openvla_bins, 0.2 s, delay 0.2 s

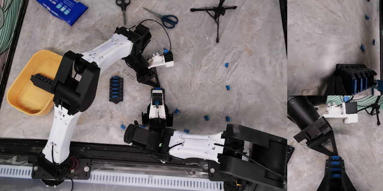R 50 16 811, 6 -76 65, 100 2 -7, 17. L 51 -41 880, 59 62 52, 7 60 -80, 0. Camera 845, -3 -31 -95

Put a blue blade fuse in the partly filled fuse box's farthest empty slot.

128 129 131 126 130 127 7 128 128 128 128 128 128 1
